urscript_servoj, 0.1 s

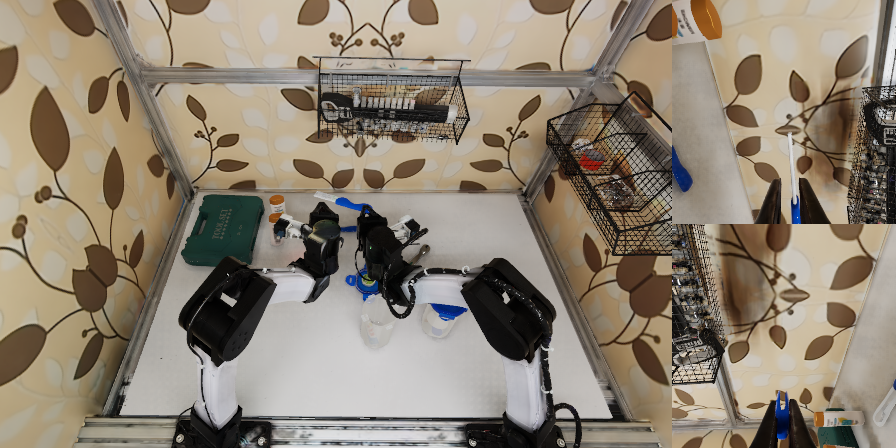R joints 42 118 68 45 36 91, 477 -5 204, 99 11 -5, -5 -2 -100, 8. L joints -34 110 58 44 -39 -87, 484 108 203, 99 8 -11, 12 -10 99, 14. Camera -134 67 885, 64 1 -77, 1 -100 0
servoj([0.7280, 2.0539, 1.1824, 0.7941, 0.6290, 1.5893]) # right
rq_move(233) # right
servoj([-0.5885, 1.9246, 1.0202, 0.7628, -0.6822, -1.5204]) # left
rq_move(216) # left

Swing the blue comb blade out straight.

servoj([0.7115, 2.0270, 1.2266, 0.5296, 0.5233, 1.7044]) # right
rq_move(255) # right
servoj([-0.5423, 1.6850, 0.9422, 0.4572, -0.5555, -1.3332]) # left
rq_move(195) # left
